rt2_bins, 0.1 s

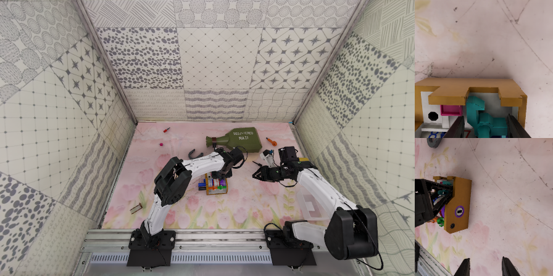R 249 -184 126, 25 60 -76, 16 -80 -58, 31. L 296 -7 55, 27 5 -96, 8 -100 -3, 42. Camera -128 62 882, 63 0 -77, 0 -100 0

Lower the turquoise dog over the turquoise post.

0 128 128 128 128 128 128 173 128 128 130 128 128 128 142
